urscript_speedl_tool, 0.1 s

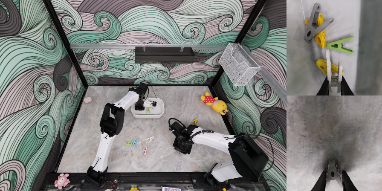R 236 858 284, 0 100 -2, 88 -1 -47, 27. L -7 827 591, 12 96 26, -6 27 -96, 18. Camera 872, 1 76 65, 100 -1 0

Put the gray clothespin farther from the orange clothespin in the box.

speedl(in_tool([0.000, 0.000, 0.000, 0.00, 0.00, 0.00]), a=5) # right
rq_move(255) # right
speedl(in_tool([-0.013, 0.037, -0.007, -0.14, -0.07, 0.00]), a=5) # left
rq_move(150) # left
